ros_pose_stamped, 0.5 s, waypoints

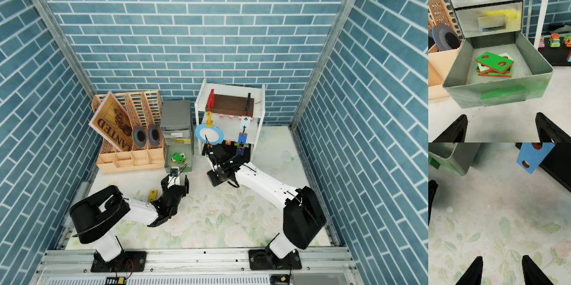R 301 -80 139, 38 21 -90, 50 -87 1, 45. L 331 102 85, 96 -1 -29, -3 -100 -8, 76. Camera -128 -60 894, 64 -1 -77, -1 -100 1
right_pose: {position: {x: 0.3007, y: -0.0802, z: 0.1394}, orientation: {x: -0.942, y: -0.253, z: -0.216, w: 0.053}}
right_gripper: {position: 0.0452}
left_pose: {position: {x: 0.3307, y: 0.1024, z: 0.0853}, orientation: {x: -0.803, y: 0.036, z: -0.595, w: 0.023}}
left_gripper: {position: 0.0757}

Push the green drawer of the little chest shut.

right_pose: {position: {x: 0.2490, y: -0.1945, z: 0.1344}, orientation: {x: -0.966, y: -0.150, z: -0.209, w: 0.028}}
right_gripper: {position: 0.0440}
left_pose: {position: {x: 0.3907, y: 0.1015, z: 0.0853}, orientation: {x: -0.773, y: -0.028, z: -0.634, w: 0.010}}
left_gripper: {position: 0.0761}
